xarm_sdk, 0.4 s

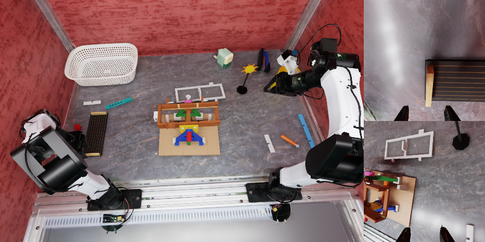R 308 -289 240, 38 44 -81, 11 -89 -43, 28. L 183 432 56, 0 -18 -98, 100 0 0, 37. Camera -133 34 831, 49 0 -87, -5 -100 -2
right.set_servo_cartesian([308.1, -289.3, 240.5, -152.0, -22.8, -4.9])
right.set_gripper_position(270)
left.set_servo_cartesian([183.5, 431.6, 55.8, -179.8, 10.1, 89.9])
left.set_gripper_position(357)

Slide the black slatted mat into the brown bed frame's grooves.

right.set_servo_cartesian([308.1, -288.9, 240.3, -152.0, -22.8, -4.9])
right.set_gripper_position(278)
left.set_servo_cartesian([185.5, 428.8, 33.7, -179.9, 10.2, 89.7])
left.set_gripper_position(364)
